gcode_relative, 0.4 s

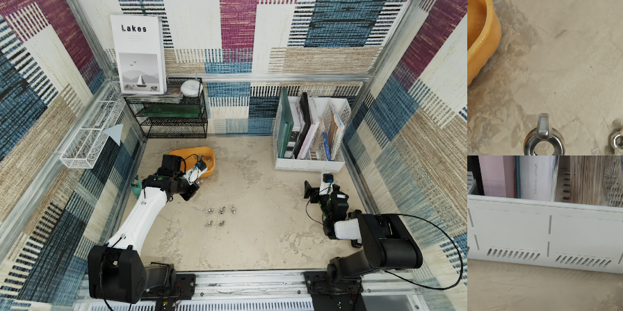R 368 -316 98, 97 -2 -26, -1 -100 4, 89. L 327 215 163, 46 -33 -82, -72 -69 -12, 4. Camera -104 64 904, 62 -1 -79, -2 -100 0

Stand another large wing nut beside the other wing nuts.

T2 G91 G1 X-43.5 Y0.4 Z-32.0 A-2.1 B0.9 C3.7 S0.0
